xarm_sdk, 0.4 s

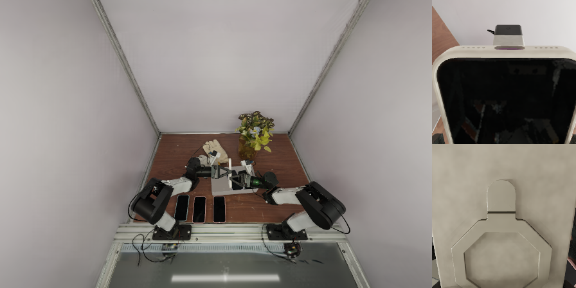R 219 -14 203, 14 99 6, 47 -2 -88, 76. L 249 3 220, -1 -100 -1, -49 0 87, 94. Camera -132 59 893, 65 1 -76, 0 -100 -1
right.set_servo_cartesian([219.0, -13.8, 203.3, -86.2, -27.7, -10.1])
right.set_gripper_position(684)
left.set_servo_cartesian([248.8, 3.2, 220.1, 90.4, -29.6, -0.8])
left.set_gripper_position(848)

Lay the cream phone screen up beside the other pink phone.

right.set_servo_cartesian([218.9, -13.7, 203.2, -86.1, -27.7, -10.4])
right.set_gripper_position(502)
left.set_servo_cartesian([249.5, 2.4, 221.0, 89.8, -29.4, -0.4])
left.set_gripper_position(505)
